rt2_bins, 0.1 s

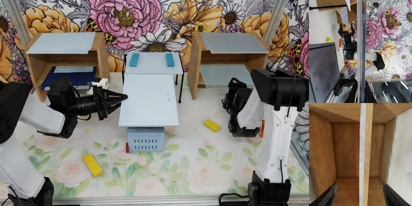R 478 -352 112, 98 -18 -2, -3 0 -100, 71. L 290 88 210, 23 -97 2, -8 0 100, 11. Camera -246 11 664, 75 -3 -66, -3 -100 2

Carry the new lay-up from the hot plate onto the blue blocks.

0 128 128 128 128 128 128 57 134 123 142 124 126 142 255
